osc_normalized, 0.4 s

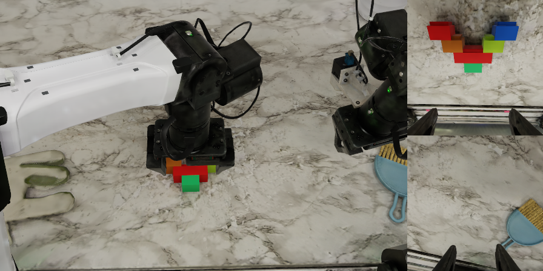R 216 -253 127, 15 4 -99, 28 -96 0, 48. L 178 15 118, -7 1 -100, 1 -100 -1, 79. Camera -115 1 697, 52 -1 -86, -2 -100 0

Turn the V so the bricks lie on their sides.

done
